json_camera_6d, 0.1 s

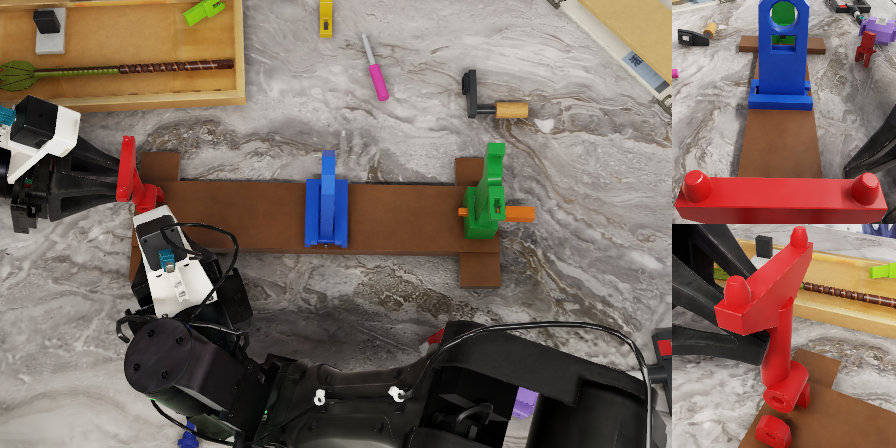R -158 20 805, -39 -71 59, 92 -36 17, 28. L -199 -39 806, 96 11 25, -1 93 -37, 15. Camera 834, 3 -36 -93
{"right": {"position": [-0.158, 0.020, 0.805], "rotation": [-0.093, -0.609, -0.787, 0.917, -0.361, 0.172], "gripper": 0.028}, "left": {"position": [-0.199, -0.039, 0.806], "rotation": [0.274, -0.357, -0.893, -0.013, 0.927, -0.375], "gripper": 0.015}}

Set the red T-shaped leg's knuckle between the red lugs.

{"right": {"position": [-0.158, 0.020, 0.804], "rotation": [-0.092, -0.609, -0.787, 0.916, -0.361, 0.173], "gripper": 0.029}, "left": {"position": [-0.200, -0.038, 0.811], "rotation": [0.280, -0.352, -0.893, -0.013, 0.929, -0.370], "gripper": 0.000}}
